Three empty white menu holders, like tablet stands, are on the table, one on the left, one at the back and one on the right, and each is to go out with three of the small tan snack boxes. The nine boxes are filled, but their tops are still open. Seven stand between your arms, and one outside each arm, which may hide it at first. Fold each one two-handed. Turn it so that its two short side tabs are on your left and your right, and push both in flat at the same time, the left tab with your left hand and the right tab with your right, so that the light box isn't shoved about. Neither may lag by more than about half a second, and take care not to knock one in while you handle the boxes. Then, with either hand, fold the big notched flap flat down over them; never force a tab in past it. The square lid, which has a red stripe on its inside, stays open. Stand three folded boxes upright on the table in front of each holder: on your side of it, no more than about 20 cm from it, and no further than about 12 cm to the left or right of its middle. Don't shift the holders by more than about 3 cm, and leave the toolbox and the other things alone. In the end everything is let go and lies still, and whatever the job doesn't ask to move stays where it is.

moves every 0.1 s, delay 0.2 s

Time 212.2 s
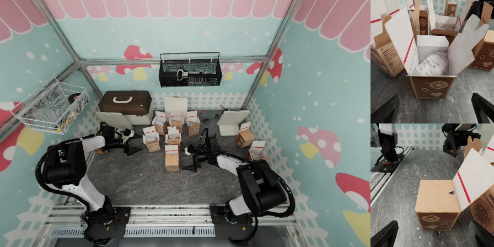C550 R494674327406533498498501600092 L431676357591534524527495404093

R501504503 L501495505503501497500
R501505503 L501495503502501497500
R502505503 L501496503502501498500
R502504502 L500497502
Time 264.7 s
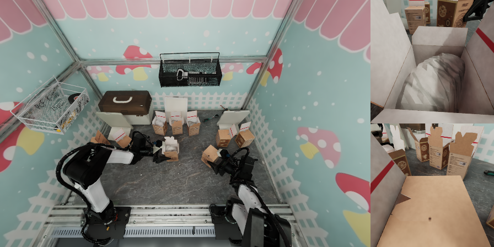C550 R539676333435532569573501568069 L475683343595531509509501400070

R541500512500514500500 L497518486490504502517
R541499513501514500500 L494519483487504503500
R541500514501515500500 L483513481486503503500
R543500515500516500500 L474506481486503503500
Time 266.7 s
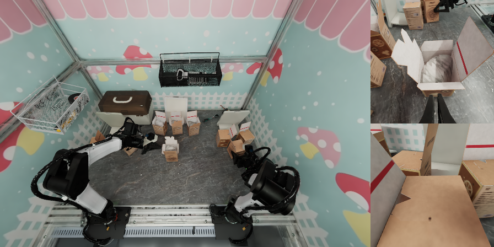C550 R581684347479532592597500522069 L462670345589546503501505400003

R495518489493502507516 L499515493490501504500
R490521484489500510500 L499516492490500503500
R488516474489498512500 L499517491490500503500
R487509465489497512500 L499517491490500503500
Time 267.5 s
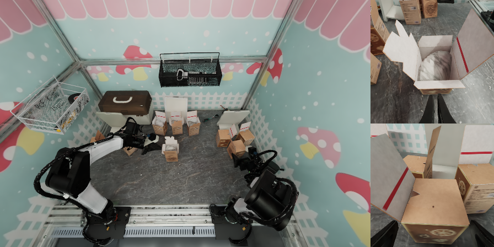C550 R582679341478530593597499523092 L462673344587549500500500400003

R482505475492497508500
R471511473490498509460
R461518474488498510460 L501499501
R455524477486498511460 L501498501
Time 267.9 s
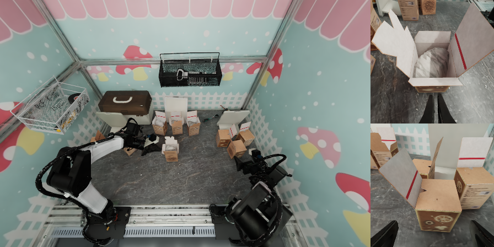C550 R581673335477530592597498525084 L462674343586550498500497400003

R453528479485499512460 L501498501
R458526484485501510461
R463525486485503509480
R467525489485504508500
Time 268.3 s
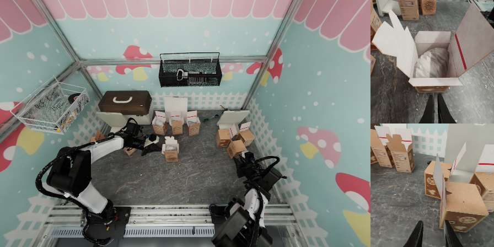C550 R569671330472532591595496531017 L462674343586550498500497400003

R470525491485505508500
R470524494486505507500
R471523496487504506500
R473517499490502504500
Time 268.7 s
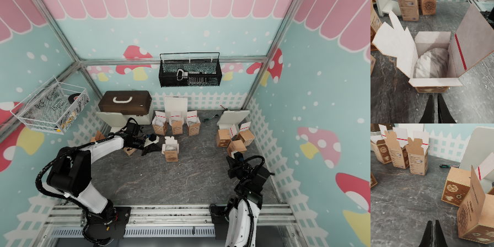C550 R555669329467532589593493537002 L462674343586550498500497400003

R476511503494500503500
R475507505495494502500
R473501507497489501500
R469501507496485500500
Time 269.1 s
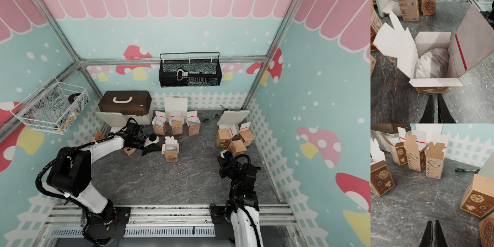C550 R542668329457532584588494547002 L462674344586550499500498400003

R463497507497481499500
R462499509497478498500
R464505511496476497500
R473511510494476496500
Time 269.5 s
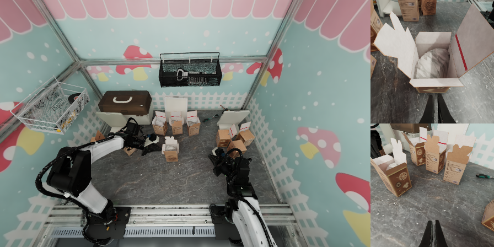C550 R530667331441535573577497563002 L462674344587550499500498400003

R480514507493475496500
R483512504494474497500
R482512501493472497500
R480514499491472497500
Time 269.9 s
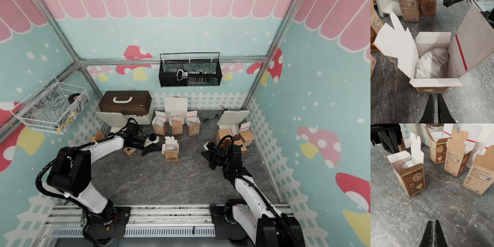C550 R521669336427541554559499581002 L462674344587550499500497400003

R477514496490472497500
R473514494490473497500
R469515492490474497500
R468516492490477497500
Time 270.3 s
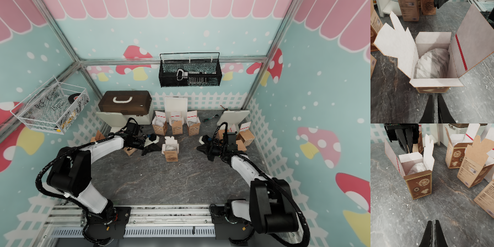C550 R515668343416544532535498594002 L462674344587550499500497400003

R471517491490482497500
R476516489490486497500
R481517488490490497500
R486518489491493496500
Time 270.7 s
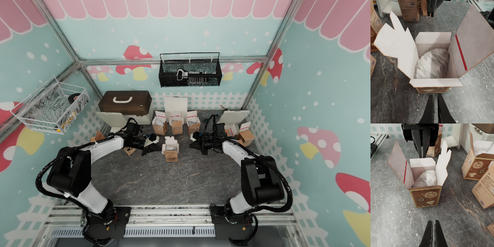C550 R504669346412547513512496599002 L462673344587550499500497400003

R489519490491495496500
R492519490491497496500
R493519492491498496500
R494519492491498495500
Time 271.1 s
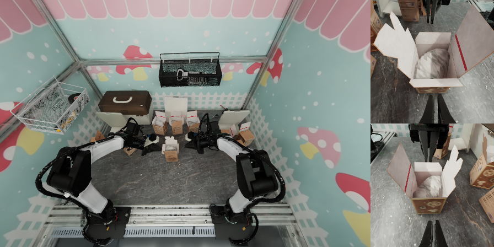C550 R499669346412547506504495600002 L462673344587550499500497400003

R494518495492499495500
R495519495492499495500
R498519494492500495500
R501519494491501495500
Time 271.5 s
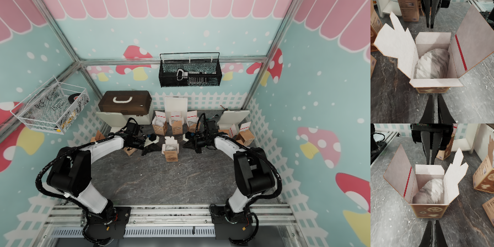C550 R496670346412547503501495600002 L462673344587550499500497400003

R502518494492501495500
R503517494492501495500
R503517493491501495500
R503517493491501495500
R503516493492501496500
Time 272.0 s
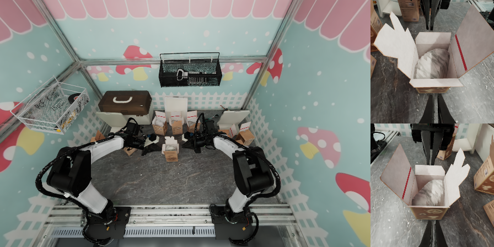C550 R495670346412548502500495600002 L462673344587550499500497400003

R502510494494501497500
R501505495496500498500
R501503496
R500502498
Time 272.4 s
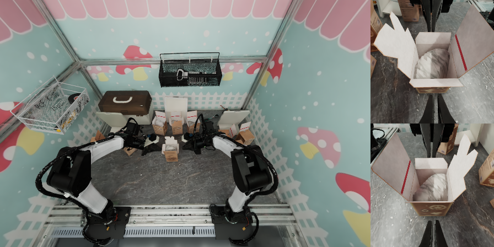C550 R495674345414551500501501600002 L462673344587550499500497400003

hold
hold
hold
hold
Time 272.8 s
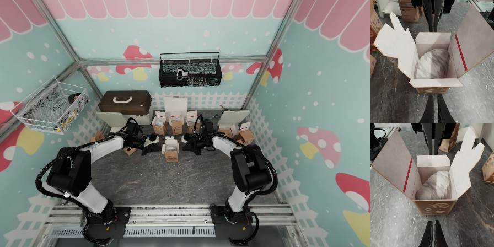C550 R495675344415552499501503600002 L462673344587550499500497400003

R494497506502501501500 L502500502501499500500
R488495511504502501500 L505500504501498500500
R484491510504502500500 L509493506502498500500
R484487508503502500500 L511488506503498500500
R487484505 L511484505502498500500
R490481503 L509481505503498500500
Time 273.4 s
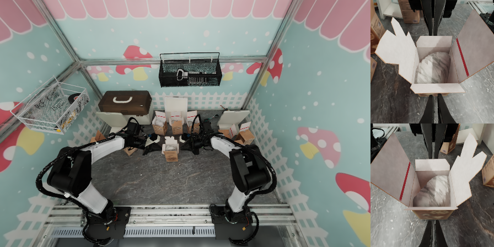C550 R492674345415552499500501600002 L464673344587549499500497400003

R494487500500501501500 L505489503502498501500
R497491497499500501500 L501497500501499502500
R499493497 L499501500
R499493498 L499502501
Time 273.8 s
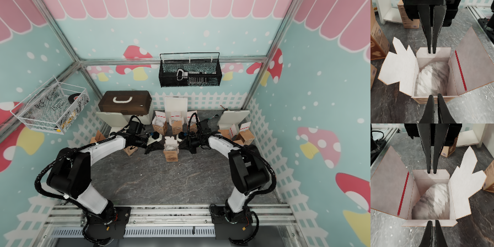C550 R489672345415553499500502600002 L467669344588548498500497400003

R493489503502501502500 L504498505502498502500
R487485507504502503500 L510494510504497502500
R482486508504501503500 L515495510505498502500
R480488507504501503500 L517496510505498501500
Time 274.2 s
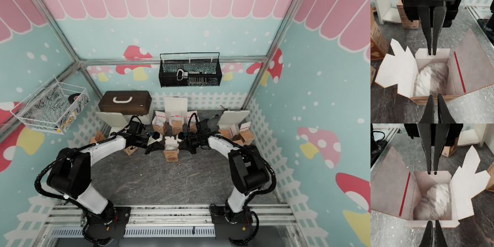C550 R488672345415553498500503600002 L468669343588548498499497400003

R484497504502501502500 L512508506502498502500
R491510500500501501500 L506519503500498503500
R498521497497502499500 L500530499497497504500
R502530493494502498500 L496540494494497505500
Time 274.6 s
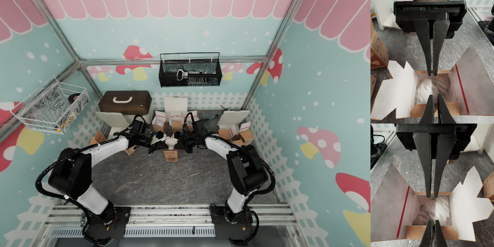C550 R483670345414551499498500600002 L474667344588548498498500400003

R503510494495501498500 L495522495494498505500
R502490497497501499500 L496498500497499504500
R510484498497500499500 L489487501499500503500
R517478499500500501500 L482483501500500501500
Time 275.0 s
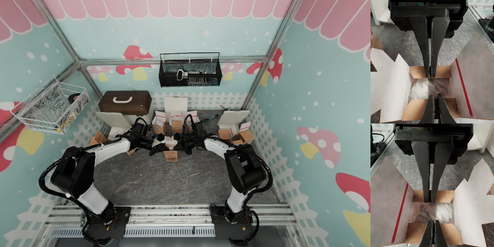C550 R482673344414551498498501600002 L474672342588548497499496400003

R519479499 L472491500
R521482499502500503500 L466496502498500501500
R518483497502499503500 L470495515
R516484496502498503500 L475493525500501500500
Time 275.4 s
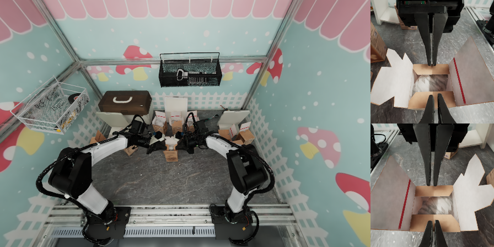C550 R486672344415553497499505600002 L469668343587549497499495400003

R515483496502498504500 L487497534500500500500
R515482497503498504500 L494504534499499501500
R515481497503499504500 L509506531500499502500
R515480498503499504500 L519505531502498502500
